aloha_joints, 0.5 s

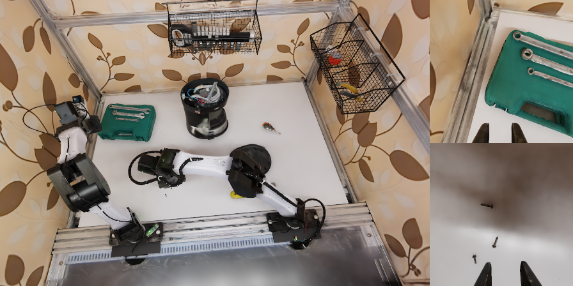R joints 70 136 121 -66 8 57, 183 160 63, 18 10 -98, 24 -97 -5, 26. L joints 25 95 73 -25 11 11, 424 474 173, 69 13 -71, 18 -98 -1, 19. Camera -190 -1 956, 52 -2 -86, -8 -100 -2
[0.431, 1.651, 1.269, -0.435, 0.191, 0.190, 0.21, 1.226, 2.375, 2.108, -1.155, 0.146, 0.994, 0.27]

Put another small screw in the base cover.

[0.431, 1.651, 1.269, -0.435, 0.191, 0.190, 0.20, 1.259, 2.533, 2.275, -1.231, 0.187, 1.109, 0.28]
